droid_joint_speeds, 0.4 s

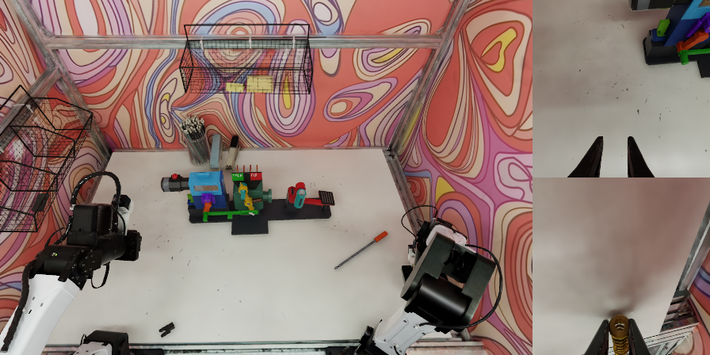R joints -37 95 52 -55 18 -28, 155 -485 21, -28 -16 -94, -11 -97 20, 17. L joints -5 52 50 -50 -1 0, 253 285 181, 61 -4 -79, -8 -100 -1, 22. Camera -129 -56 880, 64 0 -77, -1 -100 0

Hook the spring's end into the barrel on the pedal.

[0.16, -0.15, 0.27, -0.38, -0.02, 0.17, 0.96, 0.00, 0.00, 0.00, 0.00, 0.00, 0.00, 0.76]
